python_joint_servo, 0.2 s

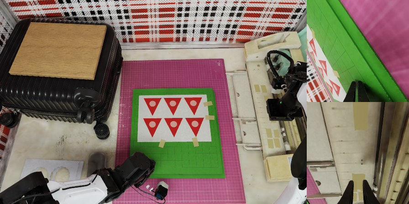R joints -15 114 89 -63 0 -15, 372 -408 76, 2 -1 -100, -2 -100 1, 17. L joints -54 92 28 15 -6 84, 221 29 22, 47 -47 -75, -52 54 -66, 3. Camera 9 -13 902, 46 4 -89, 1 -100 -4
right.servo_j([-0.263, 1.995, 1.554, -1.094, -0.001, -0.270])
right.gripper.move(0.017)
left.servo_j([-0.938, 1.597, 0.488, 0.260, -0.112, 1.464])
left.gripper.move(0.003)

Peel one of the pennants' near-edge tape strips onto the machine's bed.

right.servo_j([-0.285, 2.051, 1.563, -1.091, 0.004, -0.308])
right.gripper.move(0.002)
left.servo_j([-0.940, 1.599, 0.488, 0.231, -0.113, 1.461])
